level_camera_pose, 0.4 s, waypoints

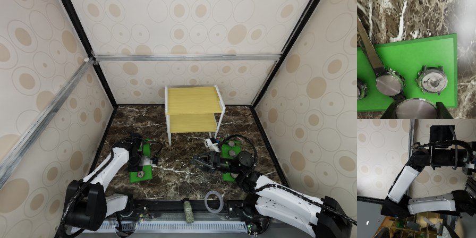R 75 582 259, -99 -13 11, -11 99 11, 53. L -209 797 317, 6 100 7, 2 7 -100, 39. Camera 876, 1 77 64, 100 -1 0
R519646315401487511489599511053 L448699329506600507502507400039

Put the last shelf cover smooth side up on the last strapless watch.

R518646314402488513489599511054 L446704325500600499504499400035
